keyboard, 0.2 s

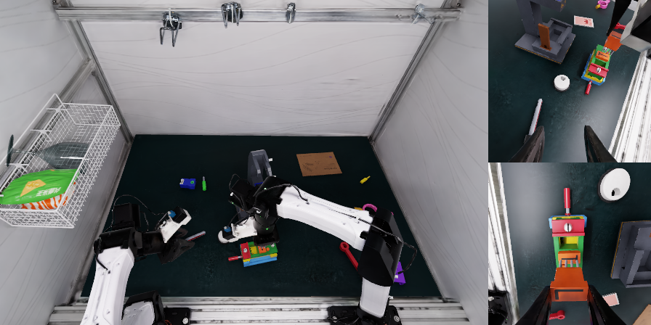R 60 740 320, -1 100 1, -18 -1 98, 37. L -164 732 312, 69 62 37, 54 -11 -83, 46. Camera 877, 1 77 64, 100 -1 0

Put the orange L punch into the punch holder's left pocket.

R> x13 L> f6 s1 i2 e2 j1
